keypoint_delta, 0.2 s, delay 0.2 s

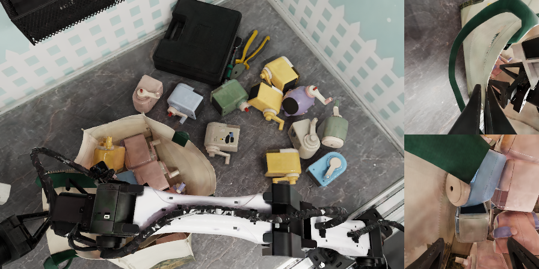R -143 707 82, -8 99 14, 81 -1 59, 76. L -288 632 66, 53 61 59, 67 -72 15, 3. Camera 820, 0 94 35, 100 0 0

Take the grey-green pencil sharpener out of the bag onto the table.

R492502495492497490493501504 L500500500497503499503497501
